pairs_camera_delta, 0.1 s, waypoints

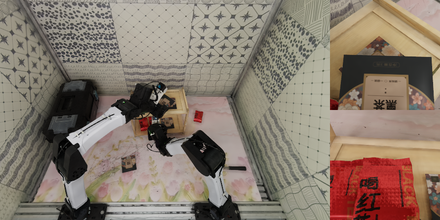R -62 102 969, -23 -36 90, 97 -14 19, 50. L -18 -26 815, 53 -8 84, 74 53 -42, 74. Camera 882, 2 -63 -78

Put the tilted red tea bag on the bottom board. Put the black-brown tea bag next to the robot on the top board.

R: position x=-4 y=+3 z=+25 rotation rx=-2.0 ry=+1.3 rz=-3.3 grip=-7 | L: position x=+0 y=-1 z=+0 rotation rx=+0.0 ry=+0.0 rz=+0.2 grip=-6
